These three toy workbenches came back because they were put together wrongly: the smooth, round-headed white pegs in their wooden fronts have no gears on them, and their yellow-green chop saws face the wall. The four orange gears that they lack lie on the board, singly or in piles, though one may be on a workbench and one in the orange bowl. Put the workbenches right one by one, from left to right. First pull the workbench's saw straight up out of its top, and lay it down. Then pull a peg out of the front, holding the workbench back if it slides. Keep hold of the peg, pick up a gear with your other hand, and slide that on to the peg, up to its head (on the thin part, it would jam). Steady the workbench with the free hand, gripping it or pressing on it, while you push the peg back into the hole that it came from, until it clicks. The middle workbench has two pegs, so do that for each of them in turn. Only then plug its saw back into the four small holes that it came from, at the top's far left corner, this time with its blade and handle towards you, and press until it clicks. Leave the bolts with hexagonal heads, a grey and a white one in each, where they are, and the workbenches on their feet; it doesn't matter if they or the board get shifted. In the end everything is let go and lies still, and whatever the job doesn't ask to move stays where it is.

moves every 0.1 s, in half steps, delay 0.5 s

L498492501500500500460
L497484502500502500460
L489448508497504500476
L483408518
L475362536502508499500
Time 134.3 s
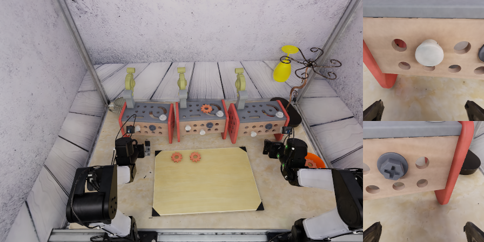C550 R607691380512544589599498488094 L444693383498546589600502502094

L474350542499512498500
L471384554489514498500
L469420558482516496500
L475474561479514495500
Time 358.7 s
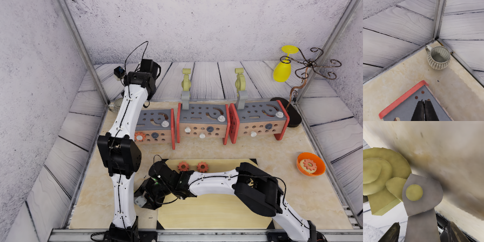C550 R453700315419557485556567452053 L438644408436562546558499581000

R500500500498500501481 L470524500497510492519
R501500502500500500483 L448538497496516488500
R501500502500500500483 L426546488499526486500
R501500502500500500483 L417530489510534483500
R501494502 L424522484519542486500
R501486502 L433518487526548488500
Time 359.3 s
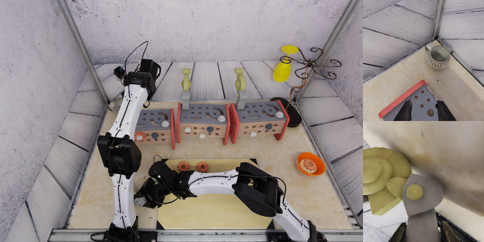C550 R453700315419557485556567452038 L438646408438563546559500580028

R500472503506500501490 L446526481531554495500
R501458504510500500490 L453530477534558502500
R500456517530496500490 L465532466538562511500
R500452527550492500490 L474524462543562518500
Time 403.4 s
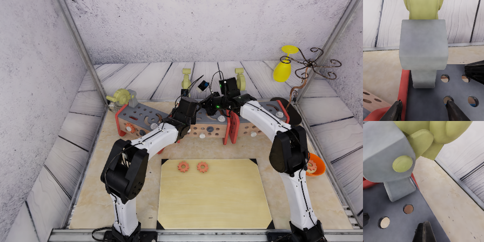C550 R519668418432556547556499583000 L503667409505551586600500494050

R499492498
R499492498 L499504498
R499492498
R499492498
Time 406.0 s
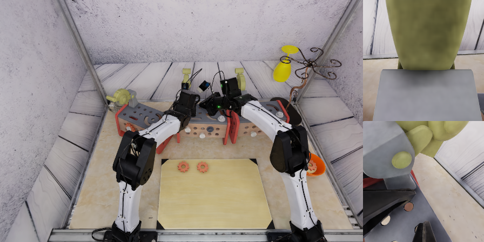C550 R519669417431556546556500583000 L503670422505550586600500495050

hold
R500500500 L500500500502500499464
R498502501 L500500500502500499464
R498510501 L500500500502500499481
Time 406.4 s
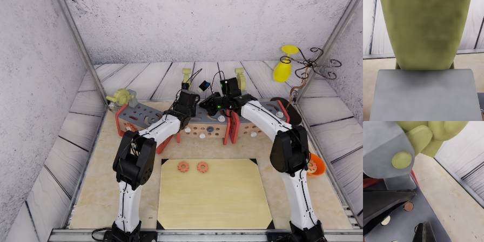C550 R519669417431556546556500583000 L503670422505551586600500494050

R498518501 L500500500502500499483
R502546496492502496500 L500500500502500499483
R506574491486502491500 L500500500502500499483
R518620477470504483500 L500496500
R528660464457506475500 L501494502
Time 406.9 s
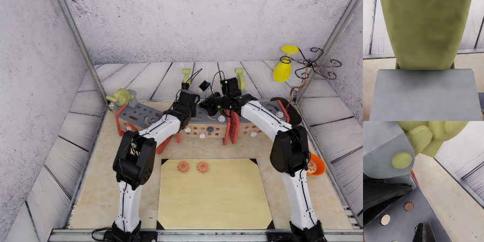C550 R519669417431556546556500583000 L503670422505551586600500494032

R541704445443508467500 L502464509510498490490
R554750422428510456500 L504434515520496483490
R562776406417510452500 L503394520533494473490
R574806388407510445500 L502354526545492464490
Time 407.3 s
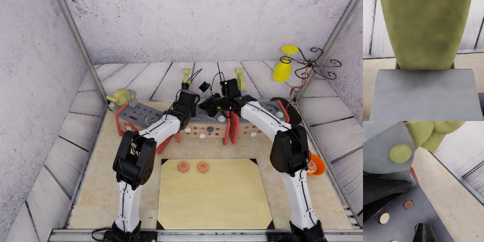C550 R519671417432557546556501583000 L503670422505551586600500494032

R575806387407510445500 L501314529555492454490
R575806387405510443500 L500272530567490446490
R573800386407512445500 L499256528573488444490
R573802386405512446500 L497238527577488443490
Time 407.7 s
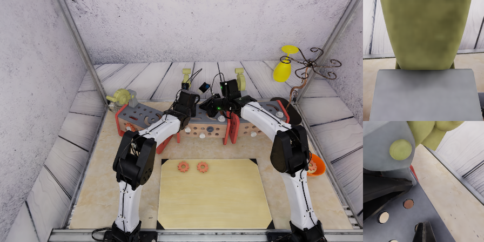C550 R519671417431556546556500583000 L503670422505551586600500494032

R574806385404512444500 L500244527577490456490
R575800387405512446500 L502250526576492468490
R575802387405512446500 L505274526568496482490
R575804387405512446500 L506298525561498492490
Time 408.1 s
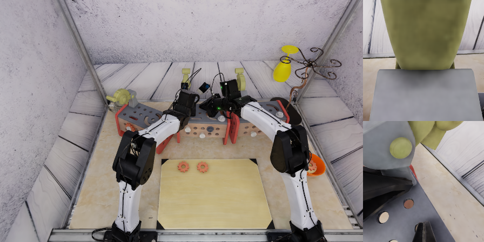C550 R520671417432556546556499583000 L503670422506551586600498494032

R567780398413510450500 L504350519544498495490
R559760409418510454500 L504402512523498498490
R546716431433508463500 L502434506513498498490
R531674452447506472500 L499464498500498500490
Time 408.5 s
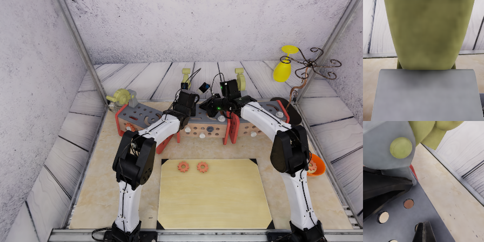C550 R519671417432556546556499583000 L503670422506551586600498494032

R522624469463506480500 L499464498
R509576486477504489500 L499466498
R502536496488502497500 L499466498
R498496504498500501500 L499466498
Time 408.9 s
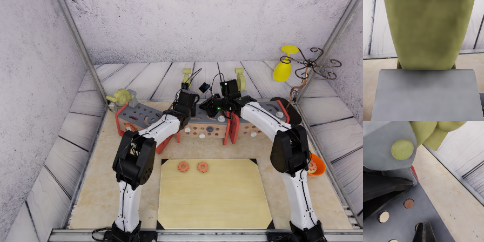C550 R519671417432556546556499583000 L503670422506551586600499493032

R496494505500502503500 L500466500
R496492508502502503500 L499466498
R496500505 L499466498
R498502507 L500466500
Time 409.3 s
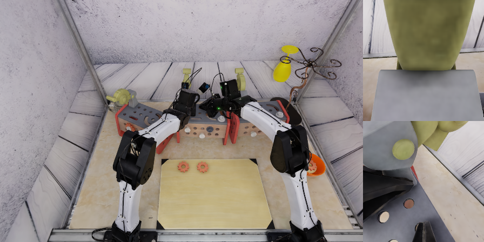C550 R519671417432557546556500583000 L503670422506552585600500494032

R498502507 L500466500
R499502506 L501468502
R499502506 L501470502506500498490
R498502507 L501470502506500498490
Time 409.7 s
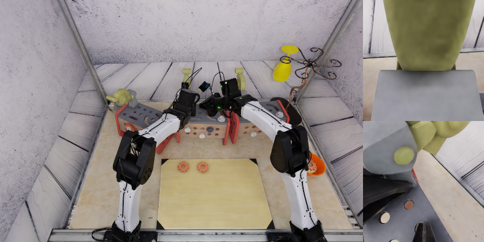C550 R519669417432556546556499583000 L503670422506553585600500494032

R499502506 L501472502506500498490
R499504506 L501474502508500497490
R500506503 L501474502508500497490
R500506503 L501476502508500497490
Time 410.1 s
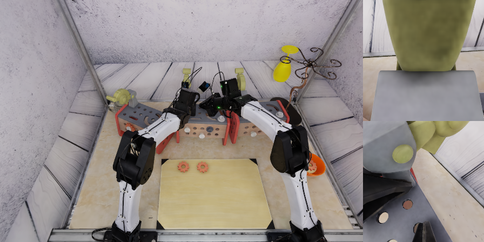C550 R519669417432556546556499583000 L503669421505554584600500494032

R500508503 L501476502508500497490
R501508502 L500478503508500497490
R500508500 L501482504505498496490
R500508500 L502486503505498496490
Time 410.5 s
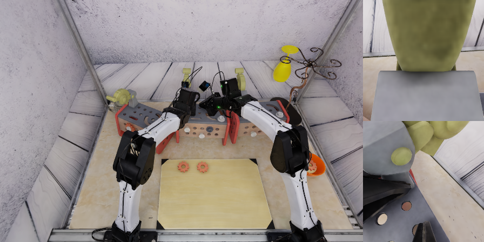C550 R519669417431555547556499583000 L503669421505554584600501494032

R500508500 L504490502504500495490
R501508502 L502490503504500495490
R500508500 L502490503504500495490
R500508500 L505490504504500495490
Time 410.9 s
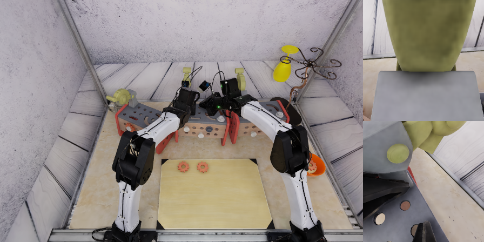C550 R519669418431555547556500583000 L502668421504553585600502493032

R500508500 L505492504504500495490
R500508500 L504492502504500495490
R500508500 L504492502
R500506500 L504492502
R500506500 L503494500
R500508500 L503496500
R500508500
R500508500
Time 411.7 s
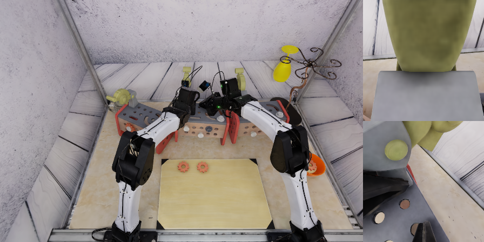C550 R519669418431555548557499582000 L502667421504552585600502494032

R500508500
R499510498 L501500502
R499512498 L501502502
R502532496495500496500 L503506500
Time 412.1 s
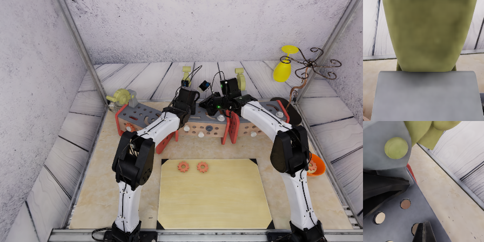C550 R519668418431555548557499582000 L502667422504552585600501494032

R505552494490500493500 L503512500
R516600481475502486500 L502516499
R525646467461504477500 L500518500
R538688447447506469500 L501514502
R548730427433506460500 L502506506504500499490
R564764405420508452500 L505468514514500492490
R578802380404510442500 L505432521525496487490
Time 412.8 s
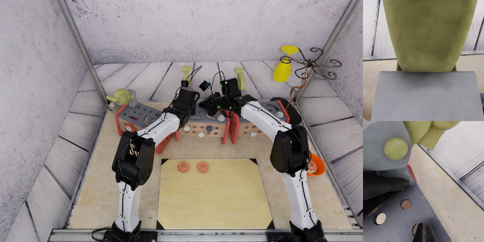C550 R519669418431555548557499582000 L502667422505551586600500494032

R583812374400510440500 L506386528539494476490
R587816368398510439500 L507338532552492466490
R587814368399510438500 L502290533565488457490
R585812370399510438500 L501244534579486446490
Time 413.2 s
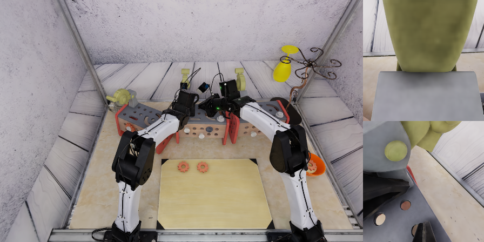C550 R518671418431555547556500583000 L502670421505552585600499495032

R585812370399510438500 L497200530591486438490
R585812370399510438500 L493158525603484431490
R585814367398510439500 L494148522606486434490
R585814367398510439500 L492140519608486435490
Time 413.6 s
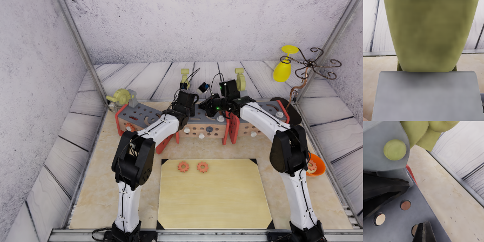C550 R518671418431555547556500583000 L502670421505552585600497496032

R584812365398508439500 L491196512590490460490
R585812367399510438500 L492404503533494508490
R585812367399510438500 L516636538471494551490
R585812367399510438500 L539778576432494580490
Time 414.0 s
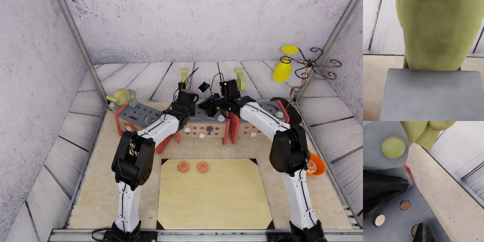C550 R519671418431555548557499582000 L502663423507544589599486499032

R587812368399510438500 L541842579409498585490
R587812368399510438500 L538862564401502581490
R581792380405510443500 L527868540394506571490
R572774392412508448500 L522872519390508567490
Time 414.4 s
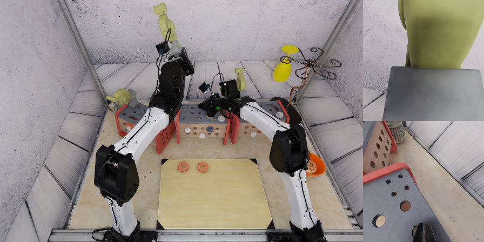C550 R519671418431555547556500583000 L498595417507479597589458484032

R556728414428508456500 L514854505395508560490
R541682437442506466500 L507832492402508556490
R530638453455504473500 L503786488417508549490
R520590473470502483500 L499742486429506542490
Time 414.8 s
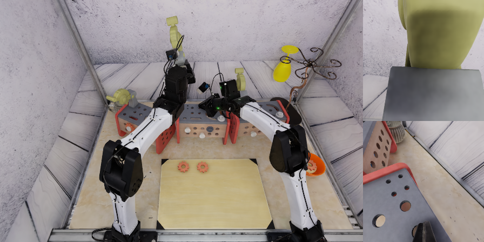C550 R519671418431555547556500583000 L501617423508500600597475493032

R511546482483502490500 L498710487441506539490
R502502493496500498500 L497694490447504537490
R502496493499500498500 L498690491449504535490
R502486496500500500500 L497690492449504535490
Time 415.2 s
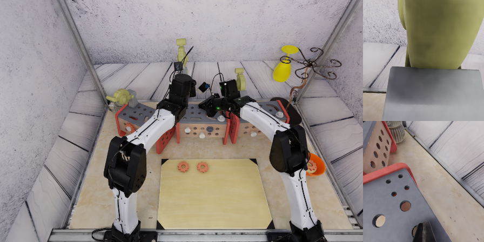C550 R519671418431555547556500583000 L503639424509526596599485495032

R503488498 L496684491451504534490
R503488498 L496658488457502529490
R503488498 L495616486467502522490
R503488498 L493566488478500514490
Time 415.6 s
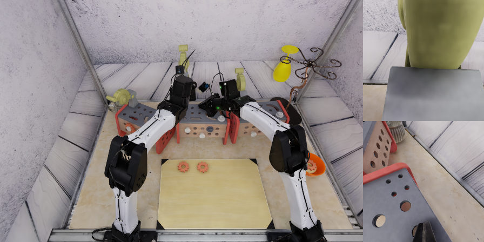C550 R519671418431555547556500583000 L503642423509530595599486494032

R503488498 L496526491488500507490
R503488498 L496506495494500502490
R500488497
R500490497 L500494500
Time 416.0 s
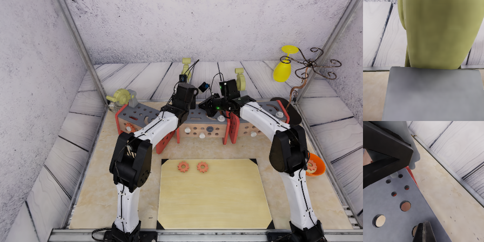C550 R519671418431555547556500583000 L503660423507544590600496494032

R500490497 L501490502
R502490499 L502488503
R502490499 L502488503
R500490497 L501488504
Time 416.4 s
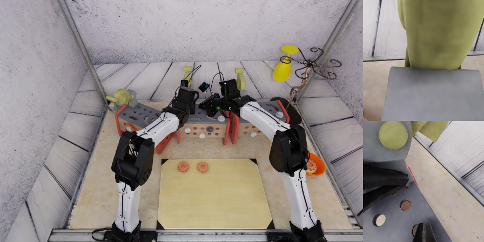C550 R519671418432556547556500583000 L502667422505551586600500494032

R499490498 L500492503
R499490498 L500496503
R502490499 L500496500
R502492499
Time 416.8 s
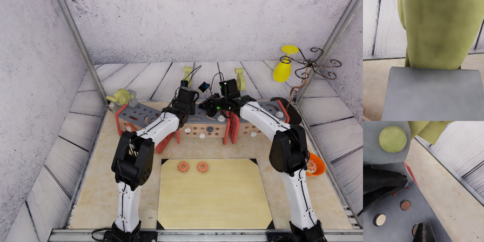C550 R519671418432556547556500583000 L502667421505552585600500494032

R502492499 L498496501
R499492498
R500492500 L498496501
R500492500
R500496500
hold
